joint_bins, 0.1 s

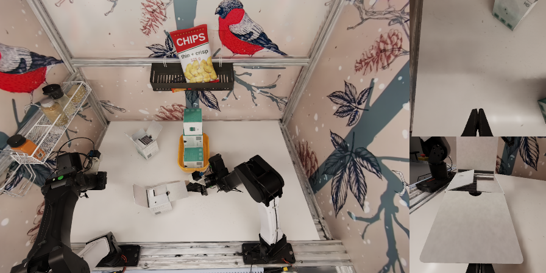R joints 32 117 46 33 -69 -39, 248 30 66, -25 95 -21, 96 26 5, 0. L joints 23 60 50 -50 13 20, 254 369 160, 52 0 -85, 0 -100 0, 0. Camera -117 -47 874, 64 -1 -76, -2 -100 0

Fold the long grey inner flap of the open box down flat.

128 128 128 128 128 128 0 128 128 128 128 128 128 0
